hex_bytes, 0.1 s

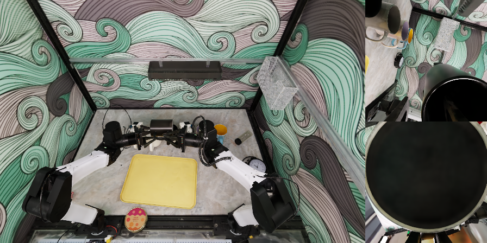R -72 596 420, -98 7 20, 1 96 -28, 15. L -131 647 470, 94 11 33, 1 -96 27, 47. Camera 898, 0 76 65, 100 0 0

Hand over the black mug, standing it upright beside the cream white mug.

800800800800800800FFF8008008008008008007D6
